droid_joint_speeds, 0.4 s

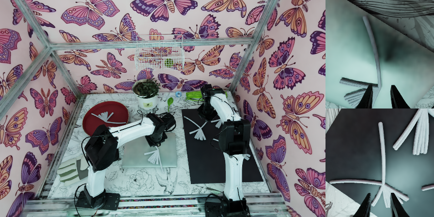R joints 11 132 121 -74 3 49, 468 -227 81, 10 -3 -100, -62 -78 -4, 27. L joints -44 115 89 -61 -10 -77, 301 55 64, 15 9 -98, 55 -83 1, 27. Camera -102 -29 881, 62 6 -78, 8 -100 -2

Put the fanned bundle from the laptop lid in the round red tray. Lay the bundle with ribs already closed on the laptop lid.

[0.00, -0.01, -0.01, 0.01, 0.00, 0.00, 0.70, 0.00, 0.01, 0.01, 0.00, 0.00, 0.00, 0.70]
